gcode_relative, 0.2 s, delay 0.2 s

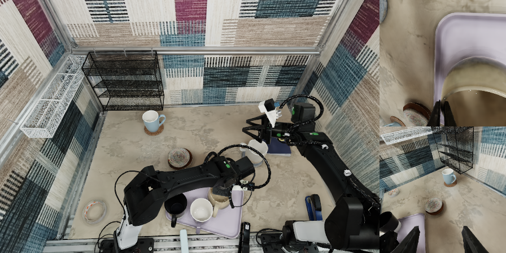R 350 -167 293, 42 87 -26, 86 -48 -19, 54. L 209 -67 99, 31 -7 -95, -92 20 -32, 4. Camera -120 60 883, 63 -1 -78, -3 -100 -1

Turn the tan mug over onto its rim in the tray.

T1 G91 G1 X0.0 Y0.0 Z0.0 A0.0 B0.0 C0.0 S54.9
T2 G91 G1 X1.6 Y-0.1 Z-4.4 A0.2 B0.0 C-0.1 S34.4
